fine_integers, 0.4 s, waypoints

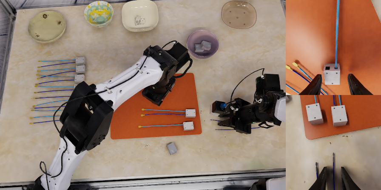R 248 -222 15, 8 56 -83, 99 -14 0, 26. L 329 -8 28, 0 0 -100, 82 -57 0, 42. Camera 6 12 853, 37 4 -93, 1 -100 -4
24828,-22247,1513,-20218,-17615,-6233,2600,32919,-774,2803,-27812,-14579,17,4240

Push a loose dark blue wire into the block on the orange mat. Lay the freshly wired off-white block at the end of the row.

24944,-22245,809,-20259,-17519,-6084,2550,32756,-647,1642,-27679,-14785,38,4286
